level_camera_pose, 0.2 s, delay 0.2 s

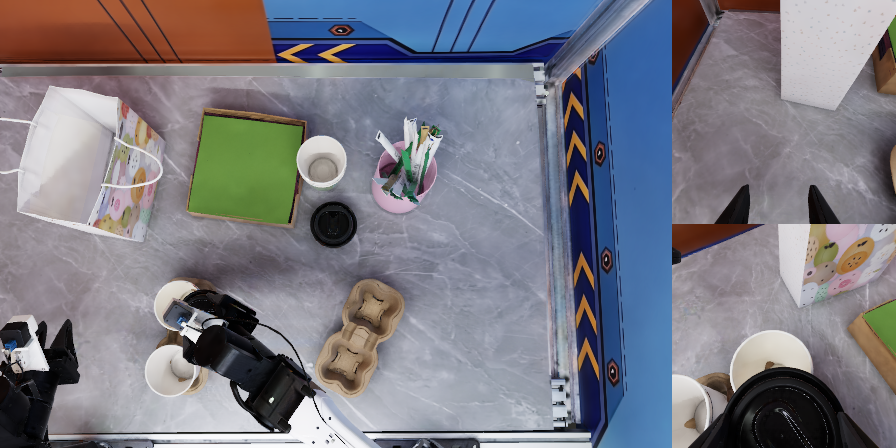R -220 976 -21, -63 66 41, 54 0 84, 68. L -472 1000 -42, -6 58 81, 100 0 7, 38. Camera 1152, 0 99 14, 100 0 0
R445744245437566541554500584068 L382750240494558581600500507038

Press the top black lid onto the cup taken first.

R439745247437566541554500584064
